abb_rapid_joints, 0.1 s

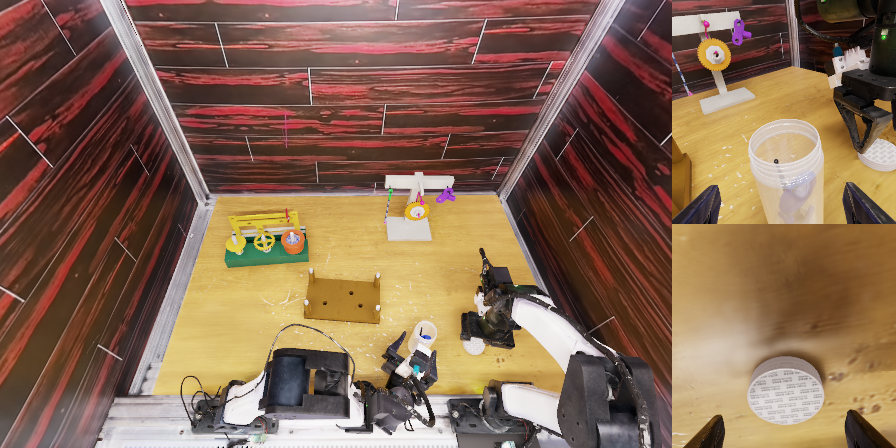R joints -2 71 36 -55 -1 9, 167 -307 42, 0 1 -100, -19 -98 -1, 75. L joints -92 123 45 71 -59 1, 132 -131 100, 85 -53 -6, -53 -84 -12, 73. Camera -124 62 885, 63 0 -77, 0 -100 -1
T_ROB_R: MoveAbsJ [-1.7,71.2,35.7,-55.2,-0.6,9.0], vmax, fine, tool0;
T_ROB_R: g_MoveTo 74.6;
T_ROB_L: MoveAbsJ [-91.9,122.7,44.9,70.8,-59.3,0.6], vmax, fine, tool0;
T_ROB_L: g_MoveTo 73.1;

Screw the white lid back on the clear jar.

T_ROB_R: g_MoveTo 73.9;
T_ROB_L: MoveAbsJ [-93.1,127.4,45.1,76.9,-61.4,-1.7], vmax, fine, tool0;
T_ROB_L: g_MoveTo 73.9;
